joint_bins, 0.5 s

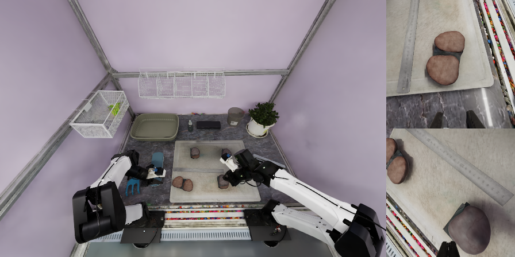R joints 35 63 40 -42 -21 8, 168 -114 107, 12 52 -85, 54 -75 -38, 0. L joints 15 78 43 -73 41 115, 164 230 100, -6 -70 -71, -100 8 1, 23. Camera -52 57 795, 63 0 -77, -1 -100 -1

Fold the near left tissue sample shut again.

181 144 126 167 159 197 0 123 137 130 135 128 128 62
